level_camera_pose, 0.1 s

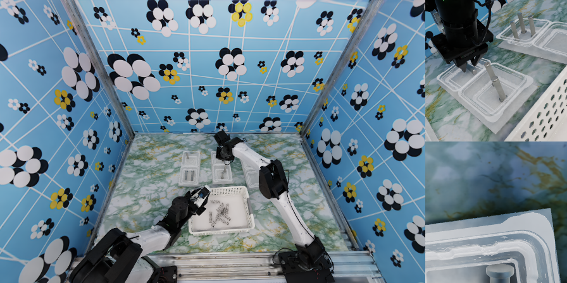R 73 853 629, -7 91 41, 99 11 -8, 25. L -24 743 356, 57 26 78, 72 30 -62, 31. Camera 878, 1 75 66, 100 -1 0
R518713407493591541599511492025 L494686339557526578572530438031

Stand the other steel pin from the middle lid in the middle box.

R518713407493591541599511492000 L494686339556526578572530438031
